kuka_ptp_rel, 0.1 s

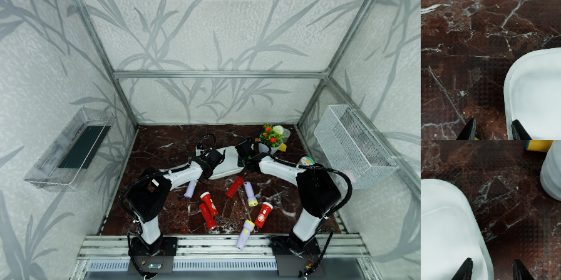R joints 32 103 65 -21 25 33, 398 -140 85, 62 -11 -78, -14 -99 3, 38. L joints -41 103 66 -28 -36 -44, 365 115 90, 64 21 -74, 22 -97 -9, 34. Camera -120 63 882, 64 -1 -77, -1 -100 0

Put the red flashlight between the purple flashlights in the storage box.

R: PTP_REL {A1 3.19, A2 1.77, A3 3.43, A4 -7.35, A5 -1.90, A6 9.63}
R: GRIP(51.8)
L: PTP_REL {A1 1.65, A2 -2.90, A3 -1.61, A4 -2.94, A5 5.55, A6 5.10}
L: GRIP(48.0)
